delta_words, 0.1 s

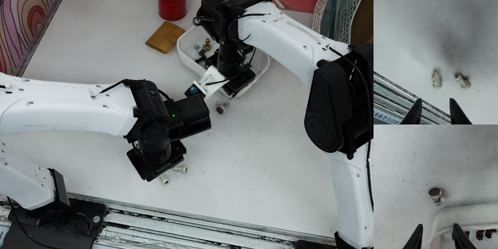R 99 633 450, 2 100 3, -61 -1 79, 38. L -54 651 255, 2 100 0, 83 -1 56, 37. Camera 717, 0 87 49, 100 -1 0

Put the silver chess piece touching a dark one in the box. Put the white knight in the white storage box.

R left 9 up 3 near 7 tipaway 1 ccw 6 tipleft 1 open 1 L right 5 down 3 near 4 ccw 3 tipleft 1 close 1
